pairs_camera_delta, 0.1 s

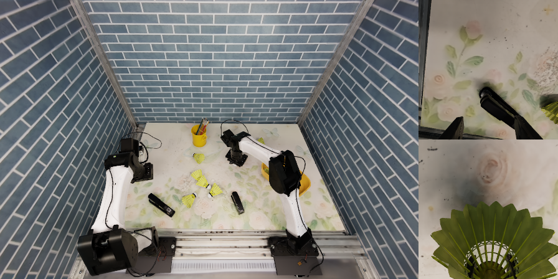R 154 133 970, 13 52 85, 82 43 -39, 30. L -289 164 767, -5 39 92, 99 -13 11, 52. Camera 883, 0 -64 -77

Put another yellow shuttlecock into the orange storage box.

R: position x=+58 y=-26 z=-67 rotation rx=+1.7 ry=+8.3 rz=+7.9 grip=-30 | L: position x=+0 y=+0 z=+0 rotation rx=+0.1 ry=+0.0 rz=+0.1 grip=+1
